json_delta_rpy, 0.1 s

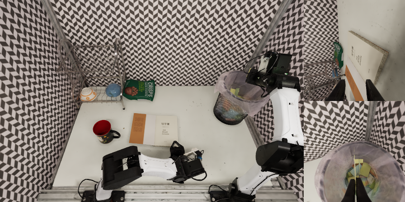R 464 -415 356, 79 -17 -59, -27 -96 -9, 0. L 228 -48 91, 90 0 -43, -43 -8 -90, 30. Camera -115 69 877, 63 1 -77, 0 -100 -1

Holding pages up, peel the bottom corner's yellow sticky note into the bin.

{"right": {"position": {"x": -0.4, "y": 0.3, "z": 1.4}, "rotation": {"roll": 0.1, "pitch": -0.2, "yaw": 0.1}}, "left": {"position": {"x": -0.2, "y": 0.1, "z": -1.4}, "rotation": {"roll": 0.4, "pitch": 0.2, "yaw": 0.1}}}
